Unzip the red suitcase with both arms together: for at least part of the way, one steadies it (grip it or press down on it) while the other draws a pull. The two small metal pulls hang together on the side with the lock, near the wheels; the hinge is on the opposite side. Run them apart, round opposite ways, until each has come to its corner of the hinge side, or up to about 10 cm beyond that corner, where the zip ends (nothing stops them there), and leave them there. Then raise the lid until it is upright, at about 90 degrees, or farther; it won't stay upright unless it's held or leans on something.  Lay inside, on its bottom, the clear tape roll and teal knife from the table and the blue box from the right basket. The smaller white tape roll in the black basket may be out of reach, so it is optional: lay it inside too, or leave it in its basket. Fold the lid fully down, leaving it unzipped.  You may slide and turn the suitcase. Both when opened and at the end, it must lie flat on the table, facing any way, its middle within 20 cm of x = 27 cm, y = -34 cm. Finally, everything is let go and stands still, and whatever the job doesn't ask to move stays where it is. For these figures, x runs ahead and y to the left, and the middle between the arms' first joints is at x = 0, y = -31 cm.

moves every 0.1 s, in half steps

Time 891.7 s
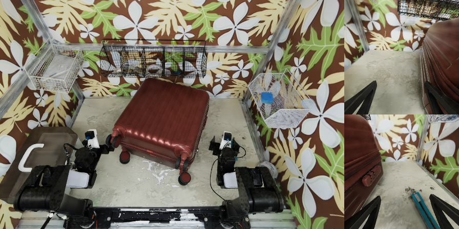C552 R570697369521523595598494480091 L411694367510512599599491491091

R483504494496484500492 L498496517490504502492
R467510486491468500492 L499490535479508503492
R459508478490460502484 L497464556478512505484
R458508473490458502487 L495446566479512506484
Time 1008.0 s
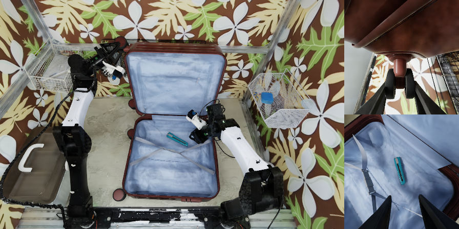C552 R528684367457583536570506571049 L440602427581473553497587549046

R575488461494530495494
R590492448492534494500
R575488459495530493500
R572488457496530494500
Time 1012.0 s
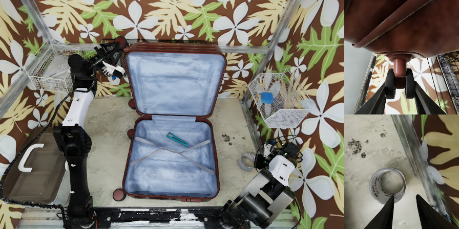C552 R611706338509592538595504469041 L440602427581473553497587549046

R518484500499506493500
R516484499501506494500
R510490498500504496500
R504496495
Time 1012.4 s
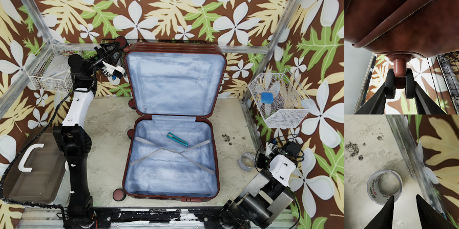C552 R613705338512592538594501467041 L440602427581473553497587549046

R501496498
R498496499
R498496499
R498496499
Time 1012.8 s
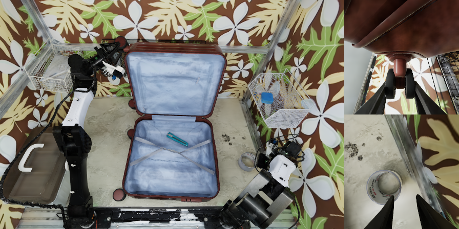C552 R614704338513592538594501467041 L440602427581473553497587549046

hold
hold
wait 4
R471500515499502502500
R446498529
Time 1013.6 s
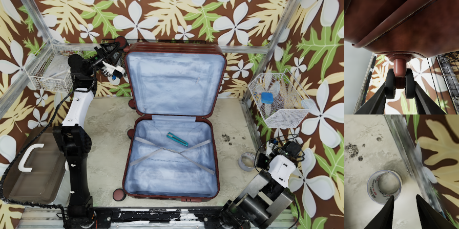C552 R613704339513592538594500466041 L440602427581473553497587549046

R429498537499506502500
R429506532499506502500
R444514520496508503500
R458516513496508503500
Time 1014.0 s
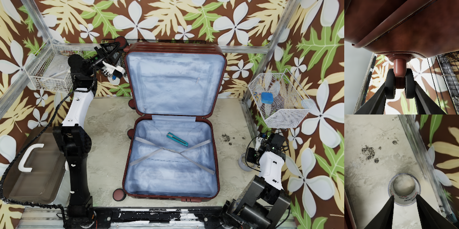C552 R602703345512591539595501468041 L440602427581473553497587549046

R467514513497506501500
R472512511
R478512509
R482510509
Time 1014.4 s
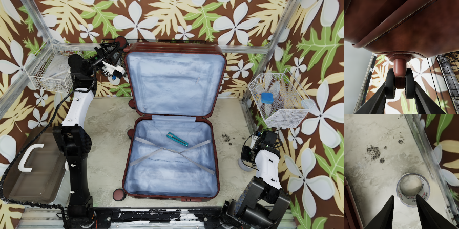C552 R597703347511592538594502467041 L440602427581473553497587549046

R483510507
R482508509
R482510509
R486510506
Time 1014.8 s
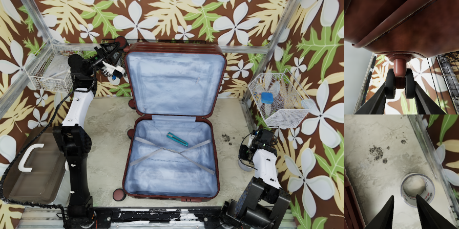C552 R595703348511592538594502466041 L440602427581473553497587549046

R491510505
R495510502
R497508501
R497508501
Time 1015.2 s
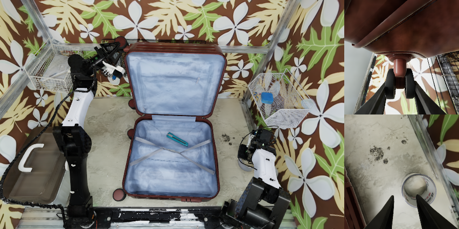C552 R594703348512592538594502465041 L440602427581473553497587549046

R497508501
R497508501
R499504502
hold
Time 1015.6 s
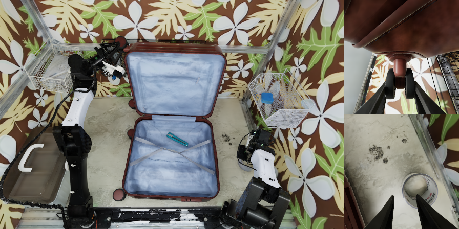C552 R594704348513592538594501466041 L440602427581473553497587549046

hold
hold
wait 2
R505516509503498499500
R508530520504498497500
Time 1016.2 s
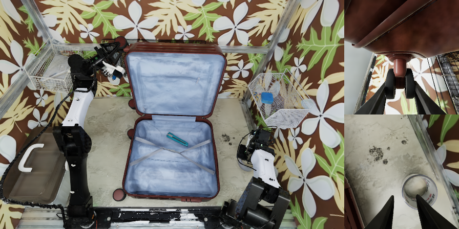C552 R594705349513591539594501465041 L440602427581473553497587549046

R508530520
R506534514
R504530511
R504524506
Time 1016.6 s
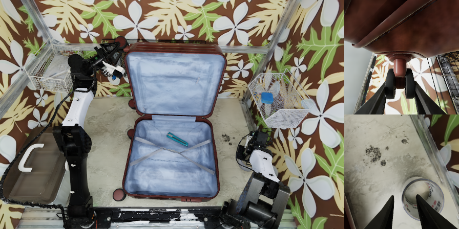C552 R595710351514591539594501466041 L440602427581473553497587549046

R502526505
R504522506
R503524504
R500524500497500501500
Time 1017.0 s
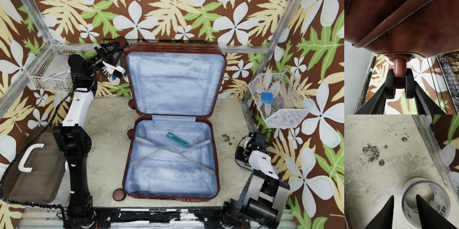C552 R595712351514591540594501466041 L440602427581473553497587549046

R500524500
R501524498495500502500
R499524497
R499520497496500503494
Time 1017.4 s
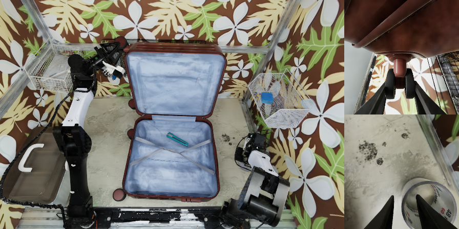C552 R595715351513591539594501466041 L440602427581473553497587549046

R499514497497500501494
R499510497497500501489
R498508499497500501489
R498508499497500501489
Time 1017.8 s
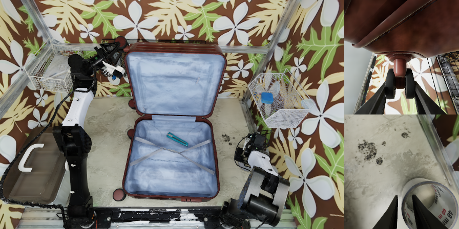C552 R595715351513591539594501466025 L440602427581473553497587549046

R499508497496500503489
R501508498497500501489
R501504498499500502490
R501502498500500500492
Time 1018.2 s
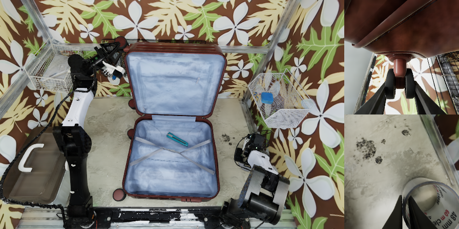C552 R594716351513592538594501466010 L440602427581473553497587549046

R501500498500500500494
R501500498500500500495
R501500498500500500495
R500500500500500500495
R500500500500500500504
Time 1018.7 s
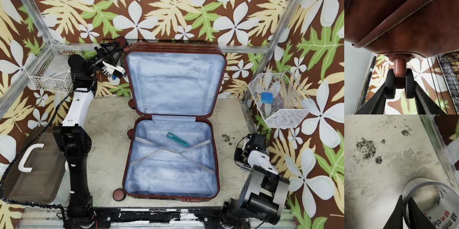C552 R594716351513592538594501466009 L440602427581473553497587549046

hold
hold
hold
R484480479494500504500
R467460457486502506500
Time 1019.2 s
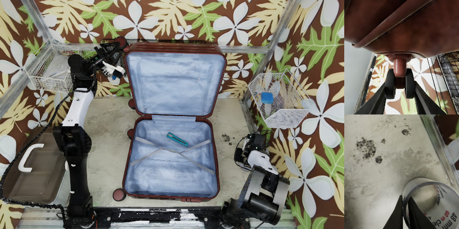C552 R594716349512592536594501466009 L440602427581473553497587549046

R448426446483504507500
R438394448487502505500
R436372458493502501500
R438370454494504499500
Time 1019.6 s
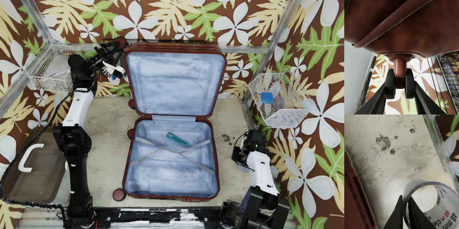C552 R584701344510594534595502468009 L440602427581473553497587549046

R435378451489506499500
R435384446489508499500
R430390451492512498500
R428392452495514497500
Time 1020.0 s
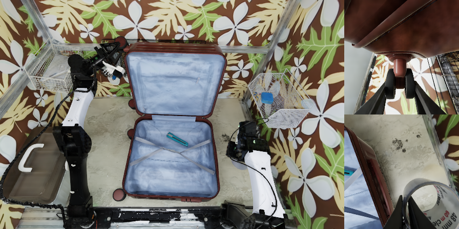C552 R574685341510594533595501469009 L440602427581473553497587549046

R424416459496514498500
R428438465499514497500
R441460469499514497500
R442472472500514496500
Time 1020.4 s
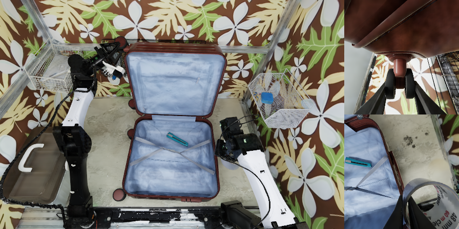C552 R558675337509594532596501471009 L440602427581473553497587549046

R439478479502516496500
R431482482504514497500
R459484489505514498500
R461482490505516498500
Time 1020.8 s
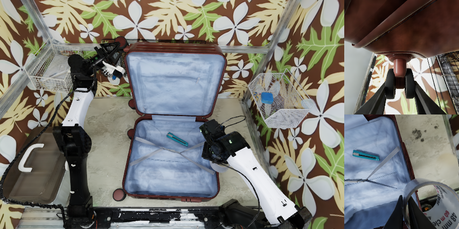C552 R546675334508595530596501471009 L440602427581473553497587549046

R452482488506514496500
R432484485506510496500
R452484488505510498500
R458484491505512498500
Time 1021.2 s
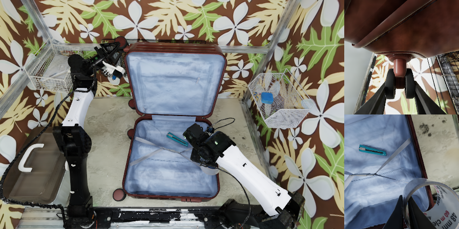C552 R534675331508595530596501471009 L440602427581473553497587549046

R452484493507508499500
R432486489505502498500
R451488492505502498500
R453496497507504499500
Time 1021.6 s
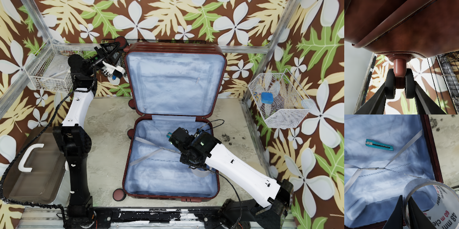C552 R524676329508595529596501472009 L440602427581473553497587549046

R450502498509504500500
R445504498508500502500
R443520503510500503500
R447532508511500505500
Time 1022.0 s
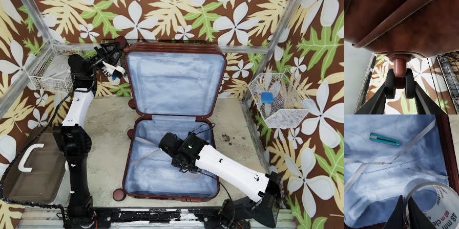C552 R515680327506595530596502474009 L440602427581473553497587549046

R463526509510500503500
R478546509508500502500
R486558511508502502500
R492556507509500500500
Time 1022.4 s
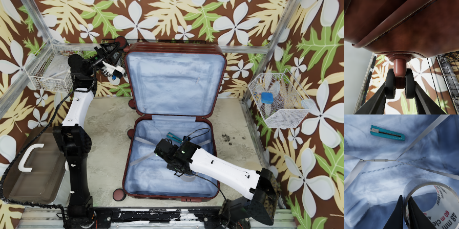C552 R512690327505595530597503474009 L440602427581473553497587549046

R495558506507500499500
R494556508507500499500
R499560506506500496500
R505552504504500495500
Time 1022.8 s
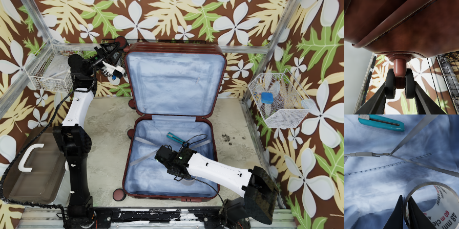C552 R512700327506595529597502475009 L440602427581473553497587549046

R505538504506500496500
R504528506506500496500
R505522504504500495500
R506516505505500494500
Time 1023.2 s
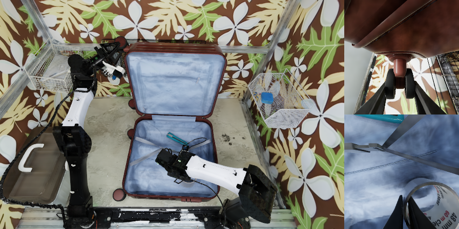C552 R512706326506595529597502475009 L440602427581473553497587549046

R507514503505500494500
R510514503505500494500
R510514503503500493500
R510514503503500493500
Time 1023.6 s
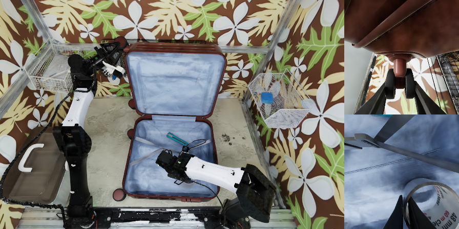C552 R512708326506595529597502475009 L440602427581473553497587549046

R510512503503500493500
R510508503503500493500
R510502503503500493500
R509500504503500493500
